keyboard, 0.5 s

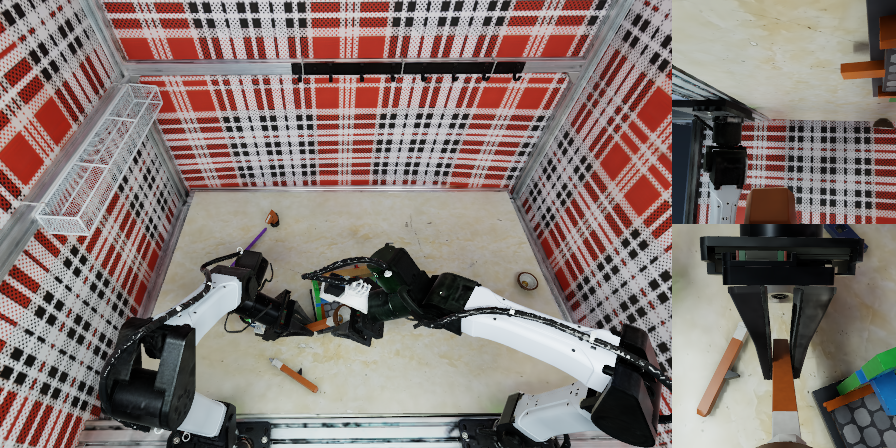R 9 671 313, -73 67 12, 16 0 99, 69. L -63 762 322, 82 56 -14, 14 4 99, 14. Camera 886, 0 77 64, 100 0 0

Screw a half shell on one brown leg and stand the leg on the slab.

R> d2 f3 i4 q2 l1 L> x14
